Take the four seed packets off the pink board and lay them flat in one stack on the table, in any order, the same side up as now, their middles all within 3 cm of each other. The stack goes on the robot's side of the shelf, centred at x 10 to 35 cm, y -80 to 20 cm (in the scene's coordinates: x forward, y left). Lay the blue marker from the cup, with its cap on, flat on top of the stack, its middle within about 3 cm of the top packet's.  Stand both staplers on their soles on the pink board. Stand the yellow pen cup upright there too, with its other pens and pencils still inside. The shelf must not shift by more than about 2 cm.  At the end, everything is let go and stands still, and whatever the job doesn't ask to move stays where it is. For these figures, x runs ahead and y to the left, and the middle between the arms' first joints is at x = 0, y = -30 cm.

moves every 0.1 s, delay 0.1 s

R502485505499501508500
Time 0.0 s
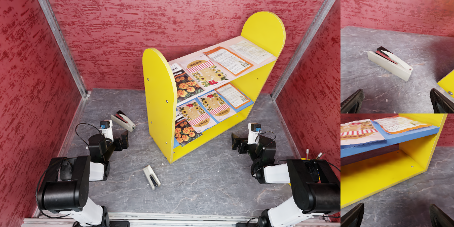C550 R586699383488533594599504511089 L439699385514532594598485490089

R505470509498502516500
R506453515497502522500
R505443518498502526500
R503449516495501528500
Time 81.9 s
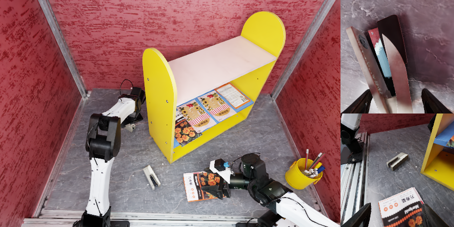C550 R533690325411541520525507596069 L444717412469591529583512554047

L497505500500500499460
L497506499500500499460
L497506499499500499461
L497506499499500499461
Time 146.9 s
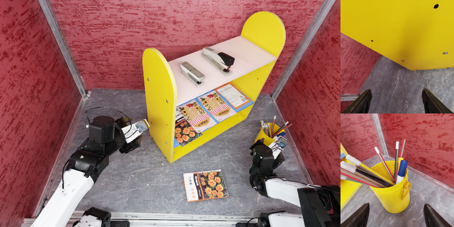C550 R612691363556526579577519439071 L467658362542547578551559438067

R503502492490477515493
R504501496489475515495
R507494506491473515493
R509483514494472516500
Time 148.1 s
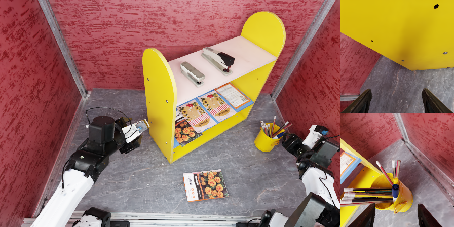C550 R628681366510546588585542468056 L467658362542547578551559438067

R498495502501497500500
R500495502
R502495502
R502497501
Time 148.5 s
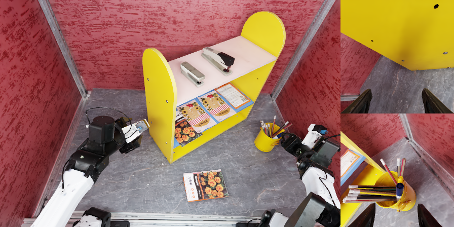C550 R627680366507545589586542472056 L467658362542547578551559438067

hold
hold
hold
R504508509501501501500
R506514516
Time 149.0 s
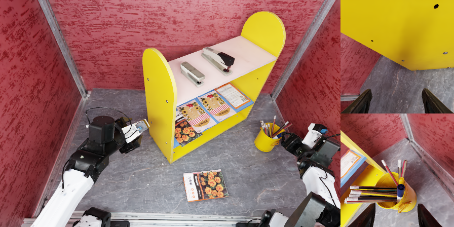C550 R627680367507545589586542472056 L467658362542547578551559438067

R506515519503501502500
R505510520504502501495
R503503519505502499495
R502503517504502499500
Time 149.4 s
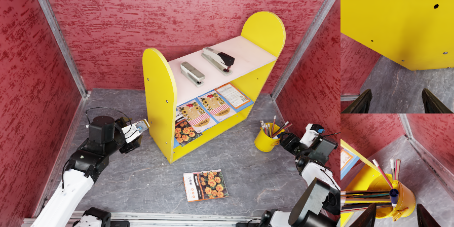C550 R629686372505546589585544472052 L467658362542547578551559438067

R502501513503502499500
R502499511503502499494
R502498511503502499494
R502498512503502499500
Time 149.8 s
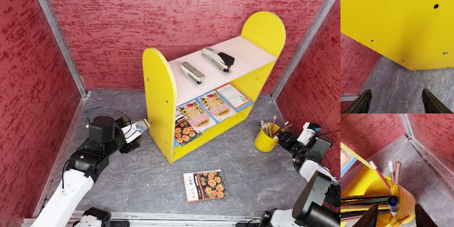C550 R629688375506546589585544472046 L467658362542547578551559438067

R502498513503502499500
R502499512503502499500
R502497510503502499500
R502496507502502499500
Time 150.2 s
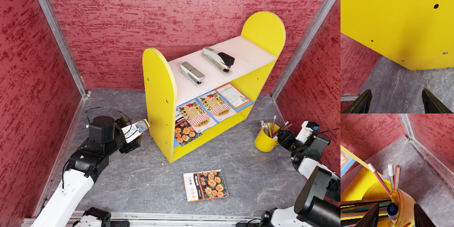C550 R629689377506545589585545472046 L467658362542547578551559438067

R501494505
R500495504
R499497503
R499498503
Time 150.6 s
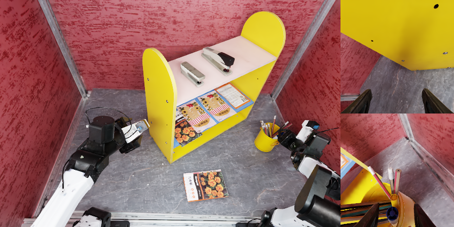C550 R630688378507545589585544472046 L467658362542547578551559438067

R500498502
R501498501
hold
hold
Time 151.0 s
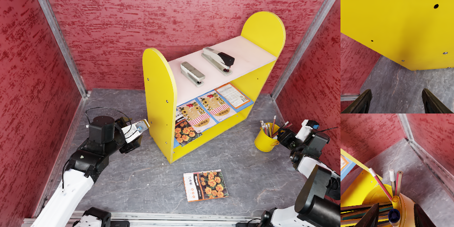C550 R630688379508544590585544471046 L467658362542547578551559438067

hold
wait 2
R497502501500499500490
R495502502500499500490
R496502501500500500494
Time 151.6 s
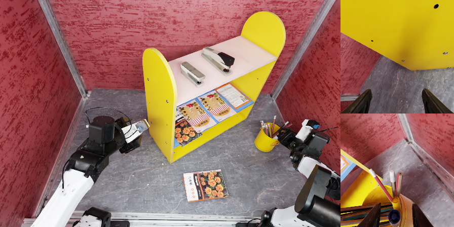C550 R629687379507543590585544472036 L467658362542547578551559438067

R498503500
R500504499
R499504498
R499504498
